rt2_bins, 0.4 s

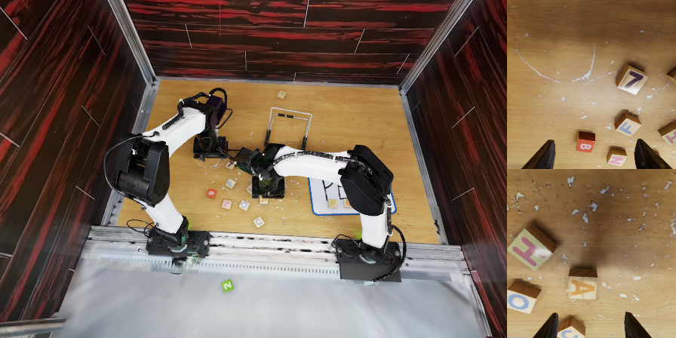R 161 22 56, -3 -1 -100, 5 -100 1, 55. L 276 215 98, 1 -1 -100, 5 -100 1, 62. Camera -173 49 889, 46 3 -89, 5 -100 0

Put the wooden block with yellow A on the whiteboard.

0 128 129 123 128 128 128 104 128 128 128 128 128 128 85
